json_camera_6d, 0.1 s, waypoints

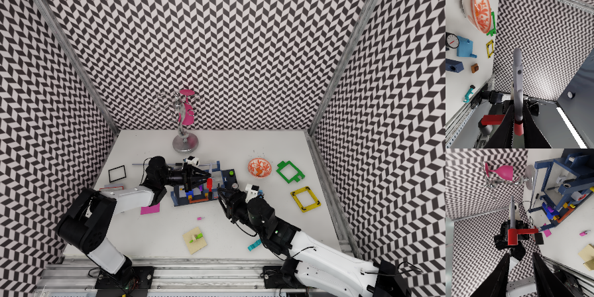R -6 164 716, -70 -38 61, 3 83 55, 37. L -56 108 770, 100 -2 1, -1 -81 -59, 11. Camera 880, -1 -63 -77
{"right": {"position": [-0.006, 0.164, 0.716], "rotation": [0.713, -0.408, 0.571, 0.032, 0.832, 0.554], "gripper": 0.037}, "left": {"position": [-0.056, 0.108, 0.770], "rotation": [-0.014, -0.587, 0.810, -0.008, -0.810, -0.587], "gripper": 0.011}}

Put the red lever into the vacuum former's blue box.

{"right": {"position": [-0.010, 0.152, 0.706], "rotation": [0.706, -0.413, 0.576, 0.002, 0.814, 0.581], "gripper": 0.037}, "left": {"position": [-0.055, 0.109, 0.770], "rotation": [-0.019, -0.583, 0.812, -0.002, -0.812, -0.583], "gripper": 0.001}}
